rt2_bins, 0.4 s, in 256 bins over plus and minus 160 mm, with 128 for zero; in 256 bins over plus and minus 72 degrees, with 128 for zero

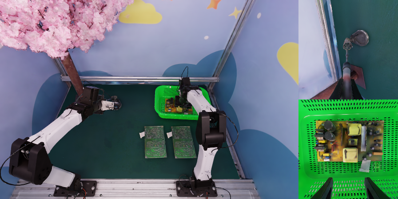R 459 -274 110, 36 -3 -93, -9 -100 0, 54. L 414 205 194, 73 -8 -68, -67 8 -74, 13. Camera -125 -54 879, 63 -1 -77, 0 -100 1

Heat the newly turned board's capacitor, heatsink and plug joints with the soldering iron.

0 133 127 113 129 127 129 106 134 127 122 128 128 128 255
